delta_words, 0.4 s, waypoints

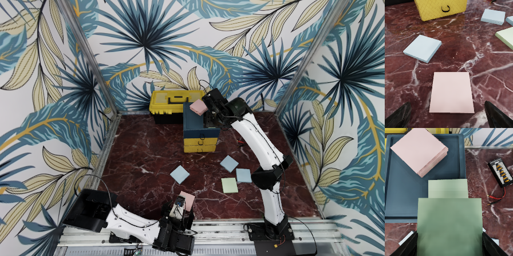R 118 590 506, -1 83 56, 100 -1 3, 74. L -32 823 196, 26 54 80, 94 3 -33, 93. Camera 882, 2 78 62, 100 -2 0

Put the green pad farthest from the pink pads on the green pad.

R left 3 down 34 away 37 ccw 1 close 11 L right 12 down 16 away 7 tipaway 0 open 1
